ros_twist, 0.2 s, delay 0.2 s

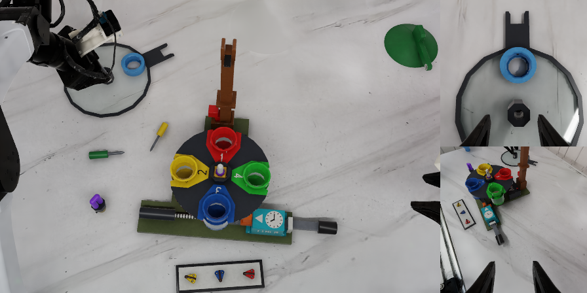R 198 -280 221, 41 67 -62, 85 -53 0, 40. L 523 241 41, 26 -43 -86, -87 -49 -2, 49. Camera -10 16 853, 41 -1 -91, -1 -100 1

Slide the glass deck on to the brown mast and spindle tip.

right_twist: {linear: {x: 0.000, y: 0.000, z: 0.000}, angular: {x: 0.00, y: 0.00, z: 0.00}}
right_gripper: {position: 0.041}
left_twist: {linear: {x: 0.005, y: -0.009, z: -0.019}, angular: {x: 0.00, y: 0.00, z: 0.00}}
left_gripper: {position: 0.050}
